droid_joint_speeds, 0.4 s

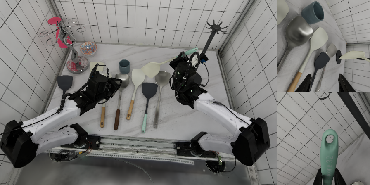R joints 38 68 48 17 49 45, 359 -185 320, 98 -20 -3, -17 -71 -68, 17. L joints -36 53 32 -9 -6 -75, 269 127 172, 75 -43 -50, 26 -51 82, 44. Camera -190 8 867, 51 1 -86, 6 -100 3

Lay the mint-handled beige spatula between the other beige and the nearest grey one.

[0.18, 0.32, -0.11, 0.42, 0.08, 0.69, 1.00, -0.61, 0.58, 0.01, 0.97, -0.93, -0.36, 0.52]
